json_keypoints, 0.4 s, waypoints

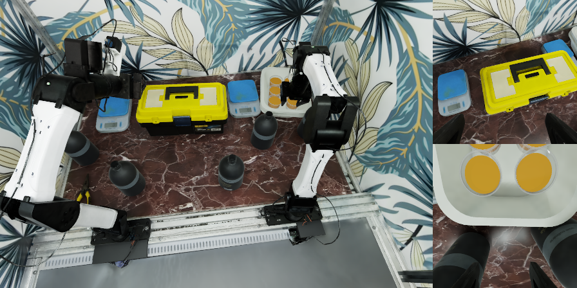R 381 -362 163, 10 -1 -99, -18 -98 -1, 52. L 351 190 368, 73 -24 -64, -31 -95 0, 86. Camera -181 -28 852, 51 -4 -86, -10 -99 -2
{"right": {"points": [368.9, -360.7, 282.4, 387.7, -326.9, 163.3, 374.5, -397.7, 162.8]}, "left": {"points": [263.4, 218.7, 445.4, 334.1, 139.4, 368.3, 367.5, 240.4, 368.4]}}

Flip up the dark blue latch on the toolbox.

{"right": {"points": [369.2, -362.3, 239.1, 384.6, -328.6, 119.3, 369.5, -399.8, 119.4]}, "left": {"points": [263.5, 218.6, 445.4, 334.3, 139.4, 368.3, 367.5, 240.3, 368.4]}}
